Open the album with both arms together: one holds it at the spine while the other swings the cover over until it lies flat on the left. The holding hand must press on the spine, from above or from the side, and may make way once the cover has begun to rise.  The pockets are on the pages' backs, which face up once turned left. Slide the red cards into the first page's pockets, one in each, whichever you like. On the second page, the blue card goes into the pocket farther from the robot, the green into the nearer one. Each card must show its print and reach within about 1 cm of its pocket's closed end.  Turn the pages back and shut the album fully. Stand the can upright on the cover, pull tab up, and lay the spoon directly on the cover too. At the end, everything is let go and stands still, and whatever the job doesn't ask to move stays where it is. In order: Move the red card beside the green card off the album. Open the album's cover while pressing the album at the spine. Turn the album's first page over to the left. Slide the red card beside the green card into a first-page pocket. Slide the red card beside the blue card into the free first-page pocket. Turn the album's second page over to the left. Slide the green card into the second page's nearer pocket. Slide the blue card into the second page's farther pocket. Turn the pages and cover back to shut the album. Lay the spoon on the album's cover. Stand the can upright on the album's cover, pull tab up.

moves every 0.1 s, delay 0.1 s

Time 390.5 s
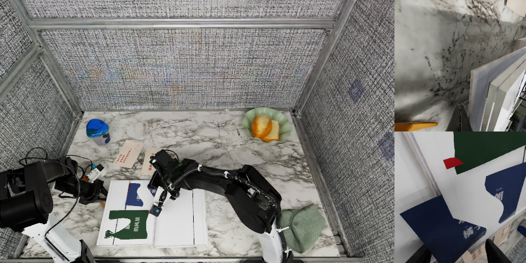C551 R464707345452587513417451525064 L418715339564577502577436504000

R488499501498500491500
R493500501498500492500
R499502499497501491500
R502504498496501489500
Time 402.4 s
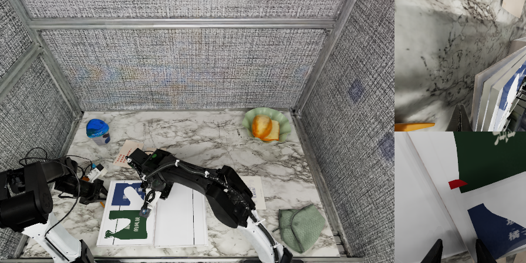C551 R465708341485599505406485530041 L418714339565576503576435505000

R498474499501498505500 L497502500
R497474498502498505500 L498502501
R497475499502498505500 L498501501
R497477499502498505500
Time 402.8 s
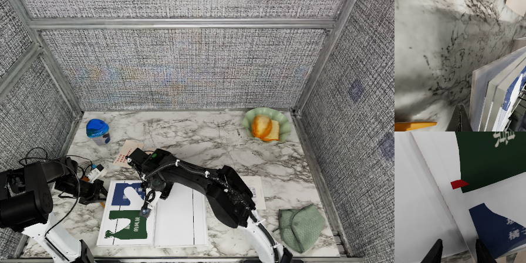C551 R465706340485599504406485529041 L418715339564577502577436505000

R498482500501499504500
R498490500
hold
R501504499
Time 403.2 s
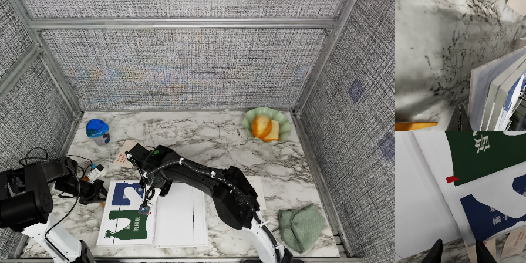C551 R464700340481598506406480528041 L418715339564577502577436504000

R501505500
R501505500
R501505500
R501505500
R501505499
R501505499
R501505500
R501504500
R500504500
R500504499
R505501499501501502500 L502499501501496496500
R509498498502501504500 L504497502501493493500
R515486497504502509492 L506496502501490490500
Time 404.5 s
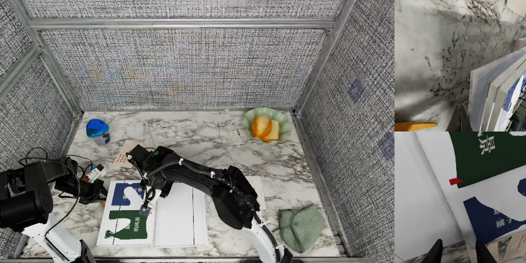C551 R466703339483598504406482528041 L418715339564577503577436504000

R514467499508503517492 L508496501501488487500
R514455502511505523490 L509495500501487486500
R513454505512506525494 L510493501501487485500
R509459505511506525491 L510485500501490486500
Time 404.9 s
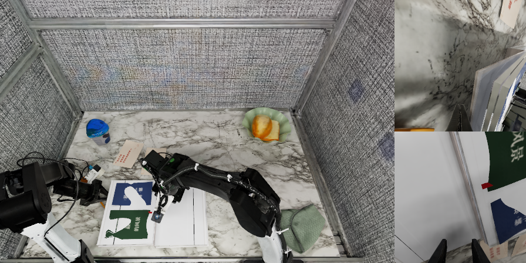C551 R476700335475597508408474529029 L418715340569571511570430511000

R507463505511506524494 L510476500501494488500
R507465504510506524492 L511467499501496490500
R507463503511506524495 L512460498500497491500
R505461504511506525492 L514450498500498491500
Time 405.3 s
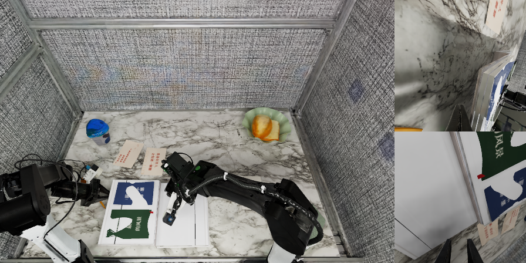C551 R483694333459590517416456531018 L420710341574565516564424513000

R502461504511505525495 L517444498500498491500
R500461505511505525494 L525440497499499491500
R498462504511505525500 L533438496498499491500
R495462504511505525500 L541440496497499491500
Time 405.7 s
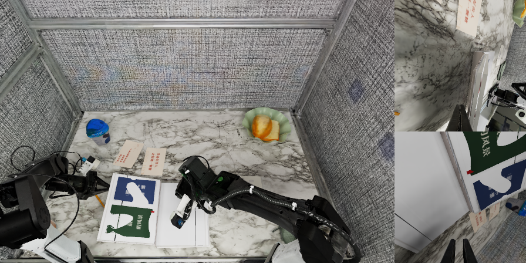C551 R487687332445579525427439530009 L423696342576563519562422510000

R492462504511505525500 L545444496496498491500
R487462505511504526500 L550451497495497491500
R482462504511504526500 L552456499495496491500
R477463505511503524493 L553463502496496492500
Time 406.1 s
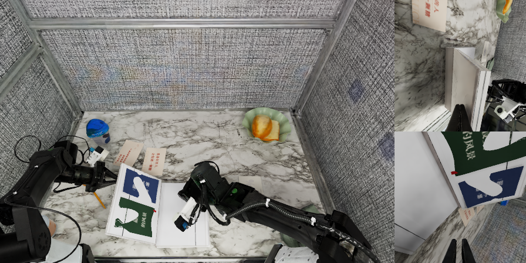C551 R488683331433566533440425528008 L437680341579559517559420509000

R474463505511503523493 L552468506498495493500
R476465506510503520500 L550476509500495492500
R480469508509504517500 L548483511501494491500
R490476509507504513500 L542492511500494493500
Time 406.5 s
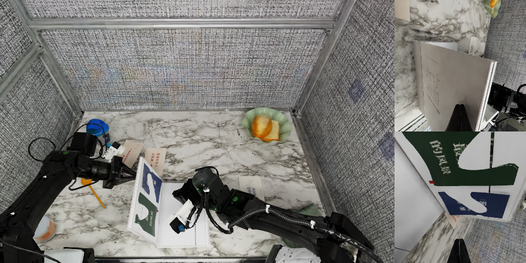C551 R483679330424554537451416523000 L455671340582555515554417511000

R500483509505503510500 L537496512500494496500
R508491508504503507500 L531497514502494498500
R512491506503502507500 L527500514503494499500
R515489506505502509500 L524503513503495499500
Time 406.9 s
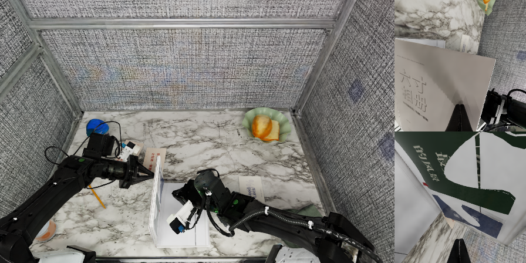C551 R484681330423551538454414523000 L467670340584552514550415513000

R515489506506501510500 L524505512504495500500
R516493505506500509500 L523508512504495500500
R515494505506499508500 L522510512503496500500
R515496505507499509500 L518510513503496500500
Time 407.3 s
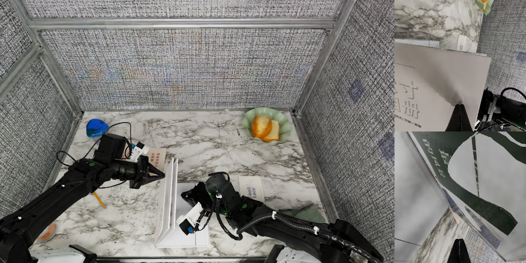C551 R491686331423550540456414525000 L475671341584552515550415513000

R515498505508499510500 L517509513503496500500
R516504505508498510500 L510491511504496500500
R515506505509498511500 L503474509504496500500
R512506506510498512500 L479455509504497499500
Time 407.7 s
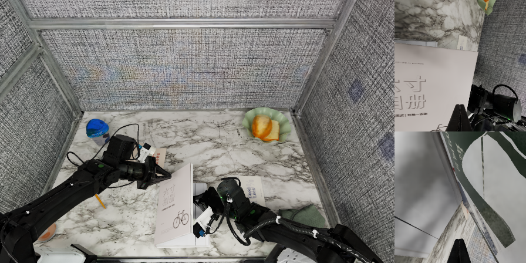C551 R500695331423550540457413526000 L480673342584553515551415515000

R509508506510497512500 L459441507505498499500
R506507507511497512500 L454456504503497501500
R503502509512497512500 L462478497501498504500
R499494509513497512500 L465501494497499509500
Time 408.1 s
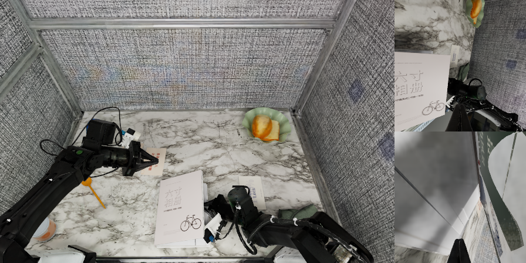C551 R507708330422549539459413528000 L469657347583551523549414515000

R498487511514498512500 L459509500495497512500
R496487512514498511500 L451507508497494513500
R495492511512498508500 L449508510498493514500
R495492511511498506500 L455511507497494514500
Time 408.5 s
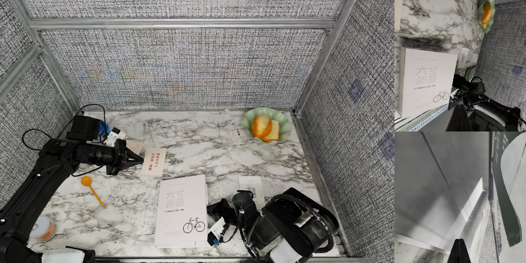C551 R509715330421546539461411526000 L456657347576560524556420522000

R498492510509499505500 L460510505497495514500
R504494508507500504500 L470508504498497512500
R508495507505501503500 L475507504499498510500
R513492506503501500500 L484506503500499507500
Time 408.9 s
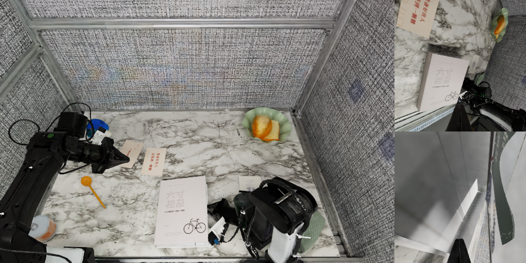C551 R510715332418542540464409521000 L445659349568568526562427529000

R516490504501501498500 L489505503501500505500
R517471503497500491500 L493503503502500504500
R516455500493498485500 L494502504502500503500
R511466497491498486500 L495501505502499503500
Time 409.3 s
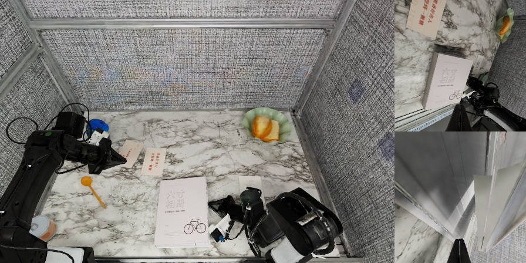C551 R514708335420541544463409517000 L443660348566571525564429530000

R511495490485499486500 L495501505502499502500
R512520483482500487500 L496500505
R510526486485500491500 L497500505
R506513494492501495500 L499500504
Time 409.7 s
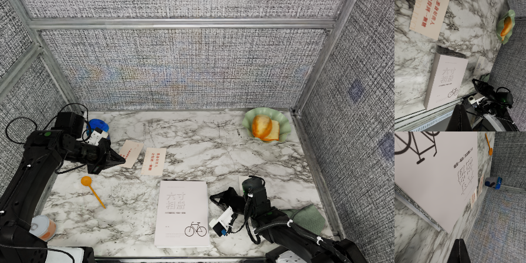C551 R516701334423550540454414521000 L442661348565572526565430530000

R502500501 L500499503
R500495505 L500499502
R499492506
R499491507504501501500
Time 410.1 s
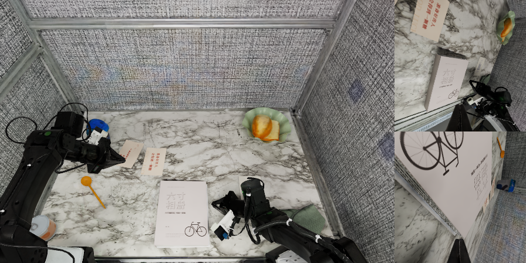C551 R517705331426556536451417527000 L442661349565572526566430529000

R499493506503500501500
R499495504
R499496503
R499498501
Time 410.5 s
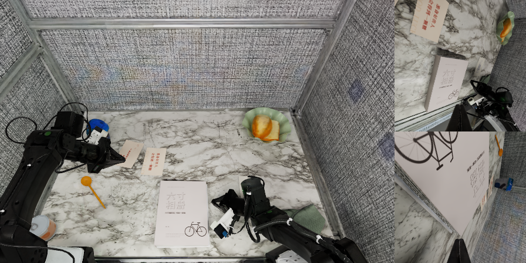C551 R517703333426555538451417526000 L442660349565572527566430529000

hold
hold
R510492498 L489509500498497505514
R521485496 L478519501497495510507
R535480497497511499500 L458537502494489520507
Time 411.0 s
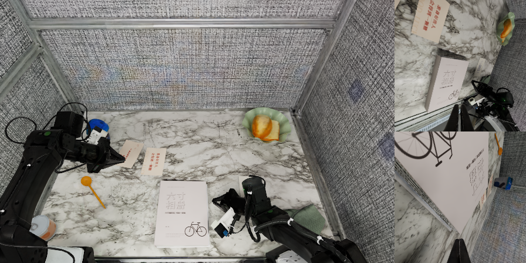C551 R519702334426554540452416525000 L440661350563573528566431530006

R541483494492519497500 L443553501491486527500
R549489491485530496500 L433565500488483532509
R559495493480539495500 L428568501487482535506
R565497495477545494500 L426567502488482537510
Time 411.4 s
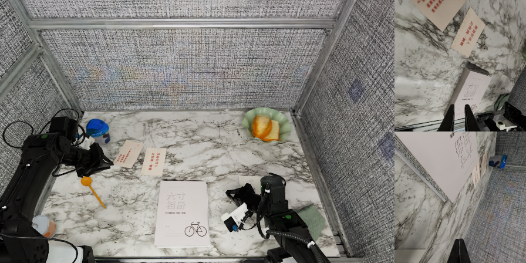C551 R532690336436552557458415531000 L425674351540587529575450544013

R569497495476547494500 L424566503489482538507
R570498495475548495500 L430558502490483534508
R572497494477550495500 L437549502492484531500
R563498492479545496500 L450536502494487525505
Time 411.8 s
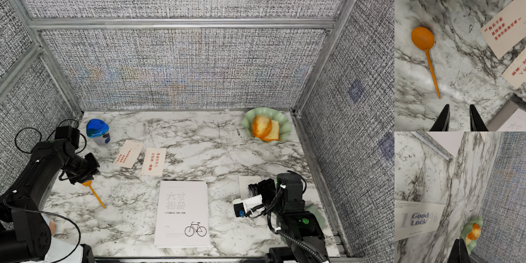C551 R552682338468562571475422557000 L405693351506597521578482560024

R556501492481540496500 L461527500496489521500
R544504491484532497500 L474517498497492514500
R535504492488525498500 L484511496498494509500
R521505492492516499500 L491508494498496505500
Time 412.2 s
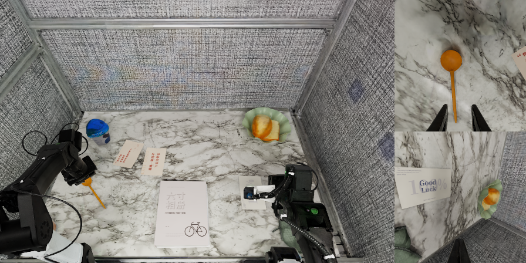C551 R567679339497573568497431573000 L395700353488597519575496566028

R512505493494510499500 L494508492497497503500
R505505493496506500500 L496508491496497503500
R503504495496504500500 L496508490496497502500
R503504496497503500500 L498507491496498502500
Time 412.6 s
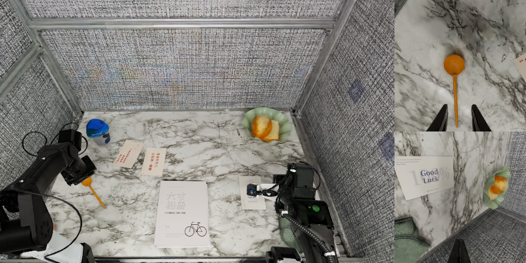C551 R571679338504575566504434575000 L393700353485597519574498567028

R502503496497502500500 L499505494497499501500
R501503497 L500502497
R500502498 L501501498
L501501498
